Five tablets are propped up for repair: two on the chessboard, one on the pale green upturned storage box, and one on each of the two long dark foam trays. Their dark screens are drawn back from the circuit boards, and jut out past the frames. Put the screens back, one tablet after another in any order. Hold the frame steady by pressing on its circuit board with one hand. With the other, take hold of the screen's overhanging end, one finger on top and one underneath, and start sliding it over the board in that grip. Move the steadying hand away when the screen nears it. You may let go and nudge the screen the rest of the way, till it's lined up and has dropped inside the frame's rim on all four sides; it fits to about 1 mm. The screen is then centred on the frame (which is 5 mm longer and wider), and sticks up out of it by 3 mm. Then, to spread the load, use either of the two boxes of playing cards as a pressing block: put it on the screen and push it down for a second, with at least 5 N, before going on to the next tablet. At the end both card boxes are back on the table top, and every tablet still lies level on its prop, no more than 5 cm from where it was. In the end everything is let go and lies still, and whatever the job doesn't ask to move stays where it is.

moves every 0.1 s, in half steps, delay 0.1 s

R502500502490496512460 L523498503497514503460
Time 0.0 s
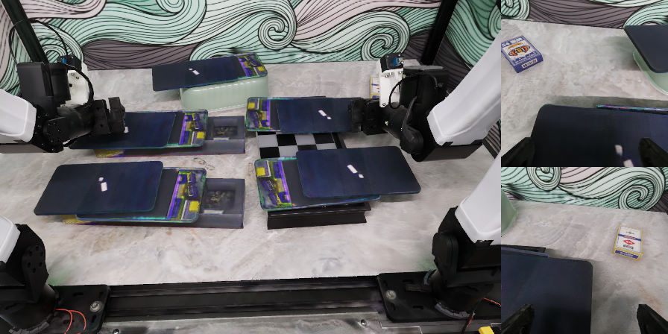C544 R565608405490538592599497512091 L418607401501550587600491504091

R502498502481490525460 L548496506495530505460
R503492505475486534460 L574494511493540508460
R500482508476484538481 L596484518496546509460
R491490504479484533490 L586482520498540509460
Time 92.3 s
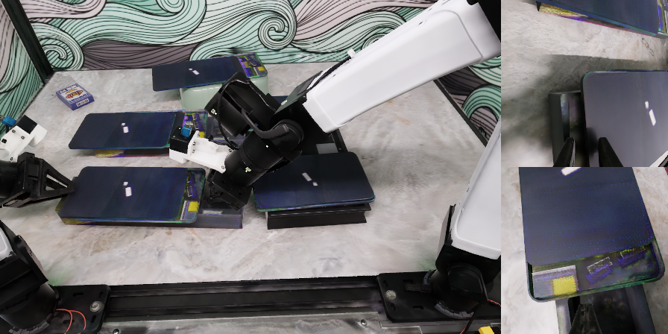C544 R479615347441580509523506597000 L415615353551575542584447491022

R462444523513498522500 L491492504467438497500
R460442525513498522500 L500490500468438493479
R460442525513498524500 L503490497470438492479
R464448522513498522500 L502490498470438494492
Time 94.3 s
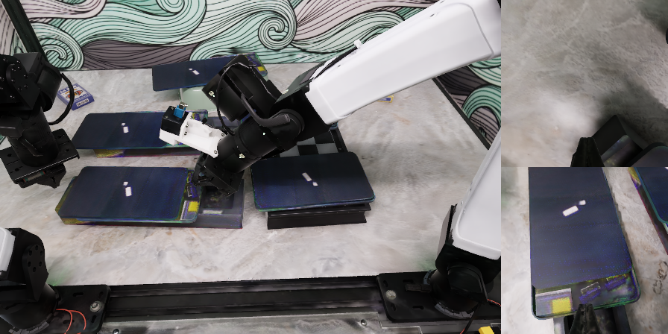C544 R474607350433573513522502598000 L407615357480596519576503565000

R502504500 L522502489496488482500
R502504500 L515502493499492488500
R502504500 L510500498500494492500
R502504500 L504500499
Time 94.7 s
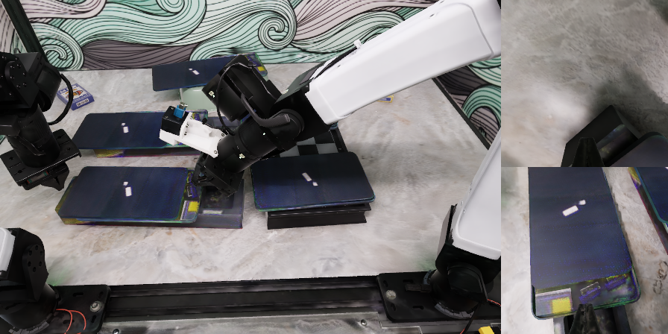C544 R474607350433573513522502598000 L410616355486598517573499569000

hold
hold
hold
hold
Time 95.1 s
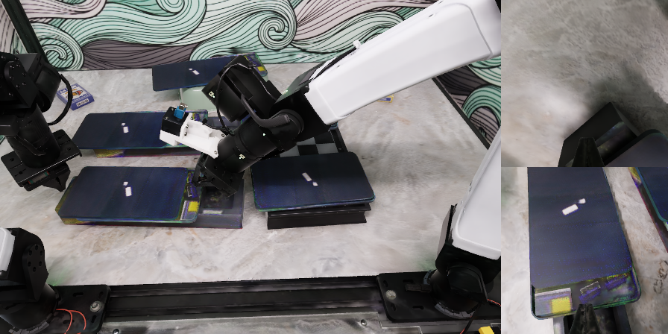C544 R474608350434574513522502598000 L410616355487598516572498570000

hold
L504500499
L511500494
L511500494
L510502492
L508506492
L508506490
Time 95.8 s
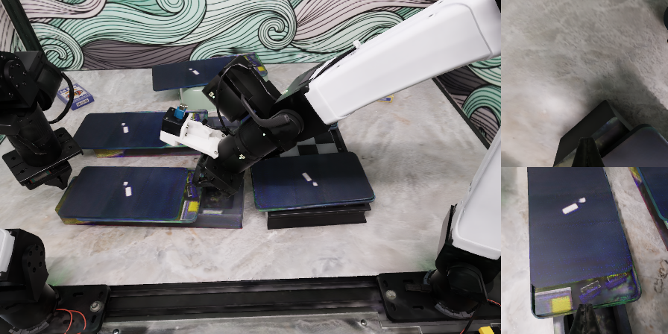C544 R474608350434574513522502598000 L412615355488598518572496570000

L507506492
L506506490
L515508493
L523510493
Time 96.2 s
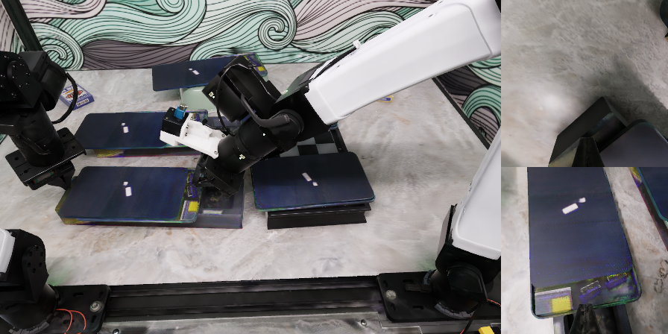C544 R474608350434574513522502598000 L413615355488598518572496569000

L527510492
L527510492
L518510490
L516510490495498503500
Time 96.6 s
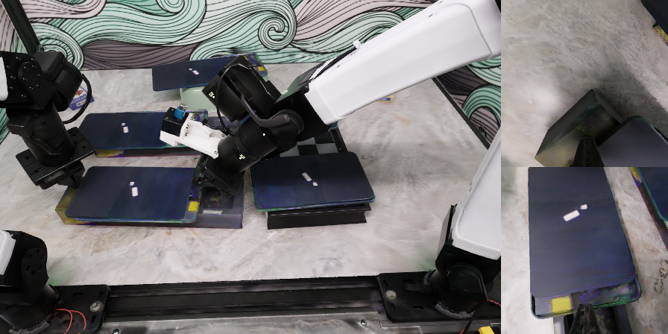C544 R474608350434574513522502598000 L417615355487597520573496569000

L516510490494498501500
L516512490494500501500
L516510490494498501500
L519510492494500501500
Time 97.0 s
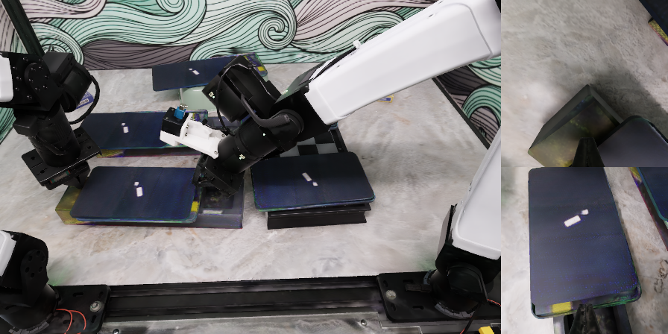C544 R474608350434574513522502598000 L419615355486597520572496569000

L525512493494500499500
L521512493493500497500
L515510493493498497500
L510510492494500499500
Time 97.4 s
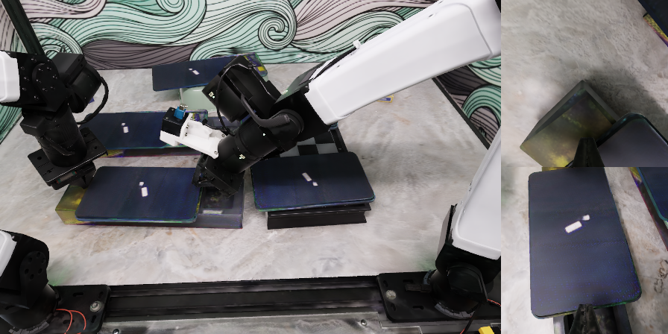C544 R474608350434574513522502598000 L421615355486597520572497569000

L508510492494500499500
L508510492494502499500
L507510492494500499500
L507508492494502499500
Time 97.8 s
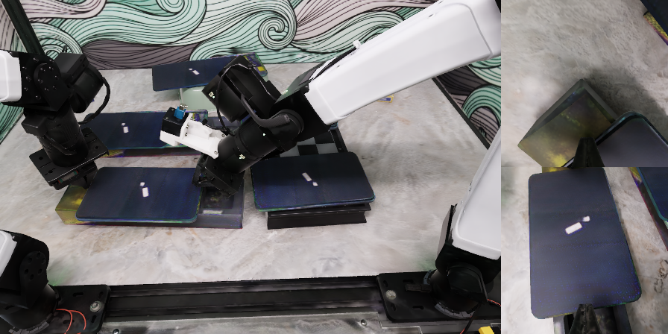C544 R474608350434574513522502598000 L422615355485597519571497570000

L505508493
L505506493
L505506493
L505506493
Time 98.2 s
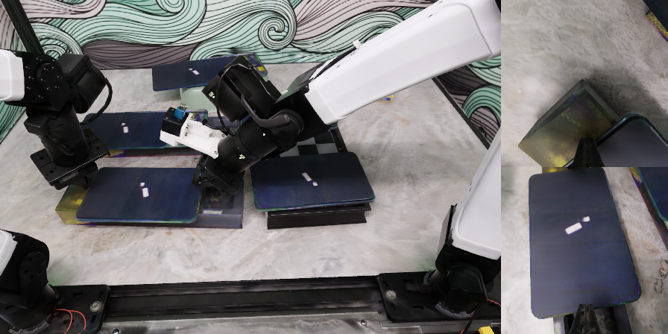C544 R474608350434574513522502598000 L422615355484597519571498570000

L505506493
L505506493
L505504493
L505504493
L503504493
L503504493
L503504493
L503504493
L503504493
L489482494
L474460495
L473446498508498510500
L473432508526496525500
L463434545531496530500
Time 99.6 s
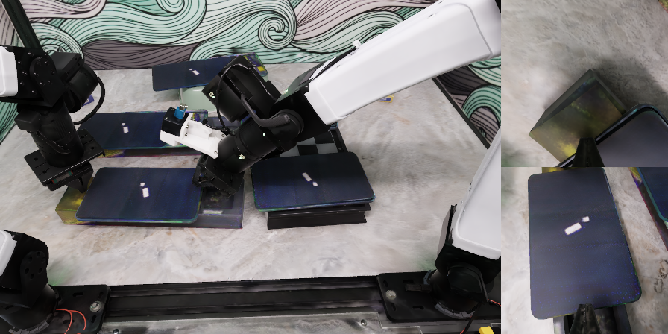C544 R474608350434574513522502598000 L422614352488598514572499569000

L443440578531492530500
L429450606526488527500
L426454620526490525500
L429454624525494523500
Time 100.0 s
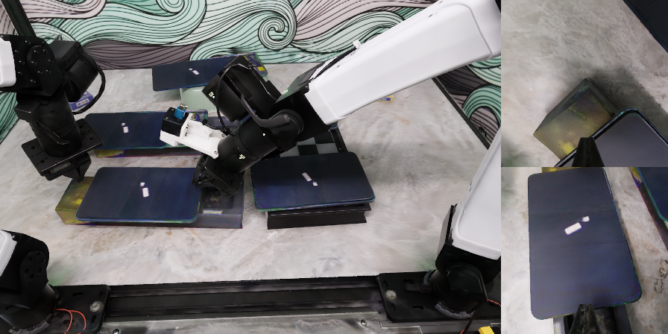C544 R474608350434574513522502598000 L420610357484597517572500569000

L428454628527496523540
L428454628528498525540
L429456624528498525540
L427458624525498523540
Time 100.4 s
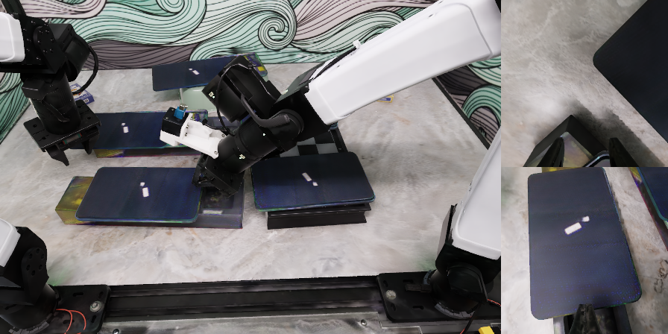C544 R474608350434574513522502598000 L415610370483597519572499570043

L425458625525496523540
L422458623524494524525
L424458623524496524509
L422458621524496524500
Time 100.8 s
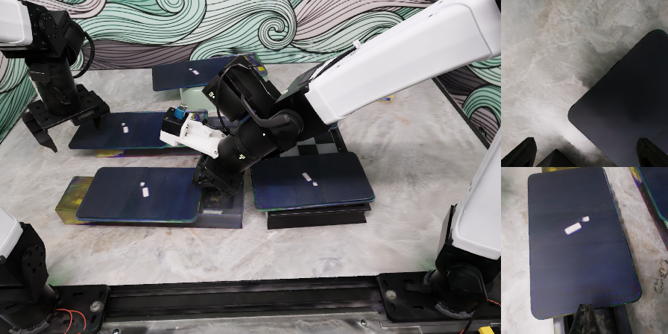C544 R474608350434574513522502598000 L410610384481596521572499569089

L421460617524494524500
L421462615522494524500
L421462615522494524500
L418462614522494524500
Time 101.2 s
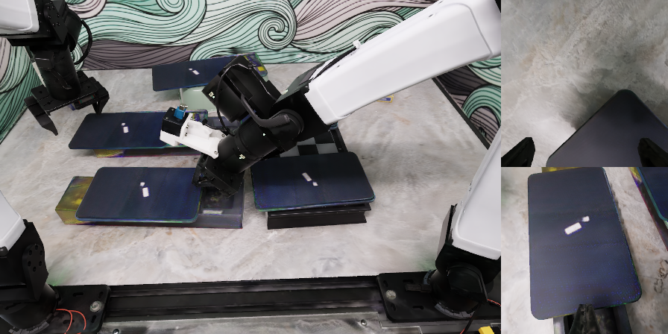C544 R474608350434574513522502598000 L404610398480595524572498569090

L416462612522492524500
L416464612520492524500
L416466610520492524500
L416468604518492525500
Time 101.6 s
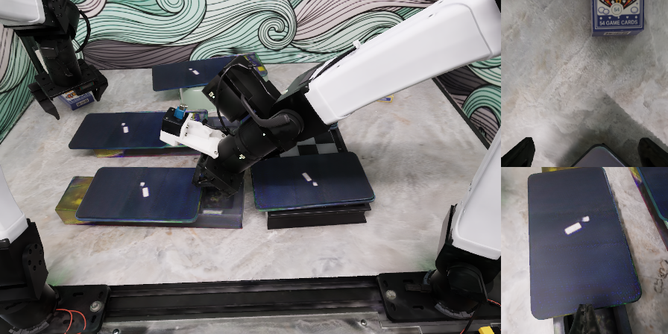C544 R474608350434574513522502598000 L399611413479594528573496569090

L415472598514492526500
L412472595513490524500
L412474593513490524500
L414476582511490524500
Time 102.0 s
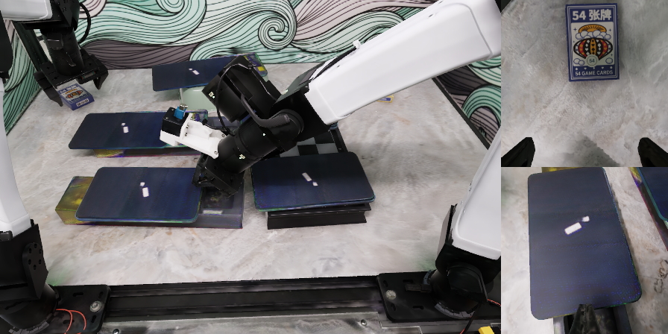C544 R474608350434574513522502598000 L394612428478592531573495568090

L418478573509490525500
L423478560509490525500
L431474540509490523500
L431474531509490523500
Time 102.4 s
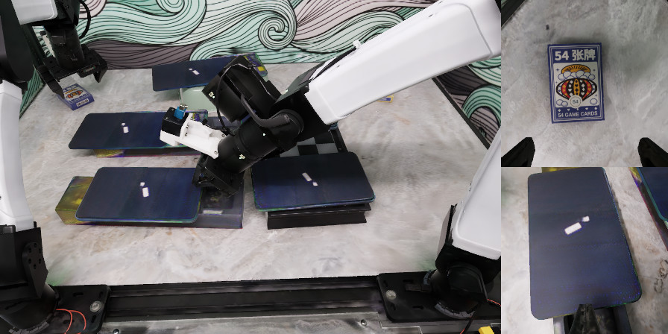C544 R474608350434574513522502598000 L390614439477592532573494568090

L431472531509488523500
L432474535511488524500
L433476531509488525500
L434476527509488525500
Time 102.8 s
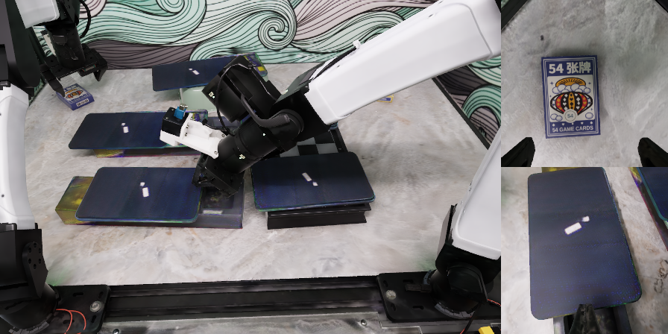C544 R474608350434574513522502598000 L389616442477592533573494568090

L433472529509488525500
L430470527511488524500
L430470525511488524500
L432470519509488525500
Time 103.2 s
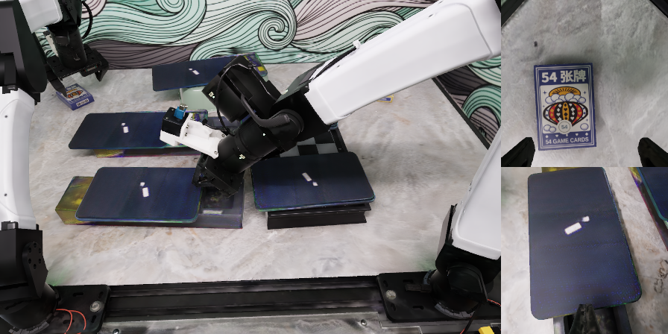C544 R474608350434574513522502598000 L388617445476591533573495568090

L434468516509488525500
L437466514509488525500
L437466514509488523500
L437466514511488522500
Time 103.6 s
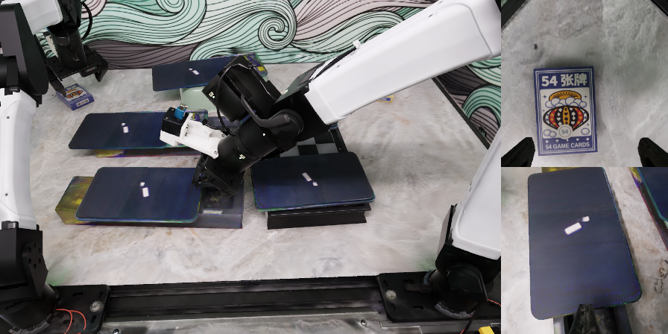C544 R474608350434574513522502598000 L388617445476592532573495568090

L437466514511488522500
L443470510509490523500
L457472509508492519500
L473476510507494515500
